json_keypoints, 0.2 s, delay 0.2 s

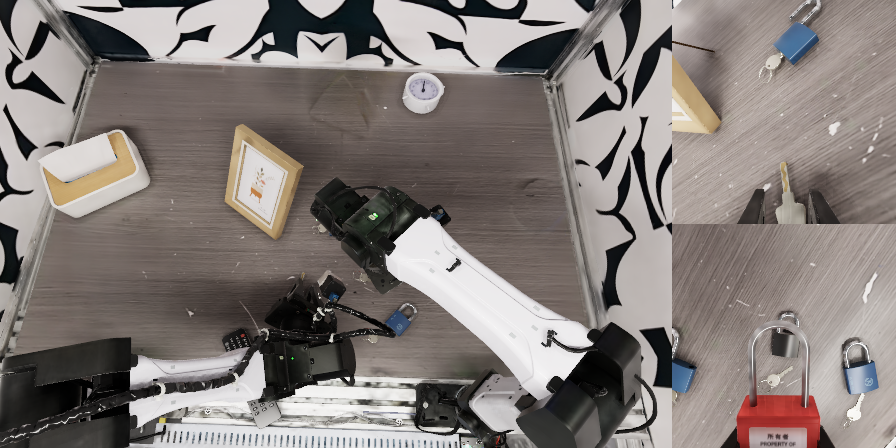R 231 -135 137, 14 -21 -97, -83 -55 0, 38. L 196 8 37, 82 -3 -57, -36 -81 -47, 27. Camera 66 -47 777, 34 0 -94, 3 -100 1
{"right": {"points": [214.2, -109.9, 253.0, 255.1, -118.7, 136.8, 206.5, -150.9, 136.8]}, "left": {"points": [97.9, 11.9, 105.8, 187.6, -11.3, 25.9, 204.7, 26.8, 48.1]}}

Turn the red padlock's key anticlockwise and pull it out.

{"right": {"points": [214.0, -110.1, 253.0, 238.9, -129.5, 136.8, 222.3, -140.5, 136.8]}, "left": {"points": [111.6, 30.7, 164.2, 190.1, 8.9, 73.0, 212.0, 44.5, 95.6]}}
